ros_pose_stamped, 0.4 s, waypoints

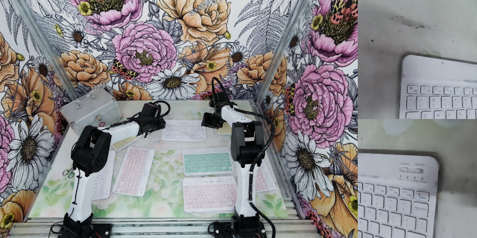R 507 -219 57, 34 32 -88, 2 -94 -34, 39. L 515 29 60, 61 -33 -72, -2 -91 41, 41. Camera -147 -66 877, 65 0 -76, -1 -100 0
right_pose: {position: {x: 0.5073, y: -0.2192, z: 0.0568}, orientation: {x: -0.970, y: 0.019, z: -0.170, w: 0.171}}
right_gripper: {position: 0.0395}
left_pose: {position: {x: 0.5147, y: 0.0293, z: 0.0604}, orientation: {x: 0.926, y: 0.059, z: 0.315, w: 0.201}}
left_gripper: {position: 0.0413}

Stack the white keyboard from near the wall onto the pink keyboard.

right_pose: {position: {x: 0.5036, y: -0.2185, z: 0.0210}, orientation: {x: -0.973, y: 0.019, z: -0.154, w: 0.171}}
right_gripper: {position: 0.0397}
left_pose: {position: {x: 0.5122, y: 0.0269, z: 0.0211}, orientation: {x: 0.930, y: 0.049, z: 0.305, w: 0.198}}
left_gripper: {position: 0.0398}
